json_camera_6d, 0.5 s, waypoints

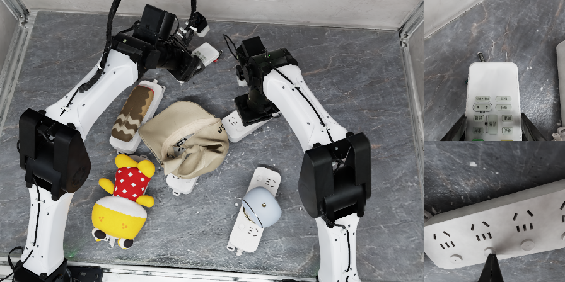R 109 -58 862, 0 33 94, 95 -31 11, 0. L -48 -205 865, 51 -9 86, 66 68 -32, 54. Camera 841, 0 -34 -94
{"right": {"position": [0.109, -0.058, 0.862], "rotation": [-0.327, -0.891, 0.314, 0.945, -0.306, 0.113], "gripper": 0.000}, "left": {"position": [-0.048, -0.205, 0.865], "rotation": [0.551, -0.728, -0.407, 0.662, 0.679, -0.318], "gripper": 0.054}}

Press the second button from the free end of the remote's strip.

{"right": {"position": [0.110, -0.052, 0.876], "rotation": [-0.326, -0.879, 0.346, 0.945, -0.308, 0.108], "gripper": 0.000}, "left": {"position": [-0.048, -0.205, 0.865], "rotation": [0.551, -0.728, -0.408, 0.661, 0.679, -0.319], "gripper": 0.048}}
